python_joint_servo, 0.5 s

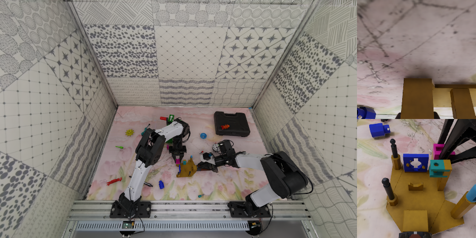R joints 23 91 32 -1 -55 -55, 211 -68 60, -5 87 -49, 100 6 -1, 11. L joints -36 132 103 -85 17 -35, 250 66 41, -50 -2 -86, 5 -100 -1, 24. Camera -116 76 888, 64 -1 -77, 0 -100 2
right.servo_j([0.396, 1.583, 0.557, -0.024, -0.963, -0.964])
right.gripper.move(0.011)
left.servo_j([-0.622, 2.295, 1.796, -1.492, 0.296, -0.610])
left.gripper.move(0.024)

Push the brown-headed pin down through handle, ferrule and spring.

right.servo_j([0.391, 1.609, 0.538, 0.001, -0.947, -0.958])
right.gripper.move(0.000)
left.gripper.move(0.000)
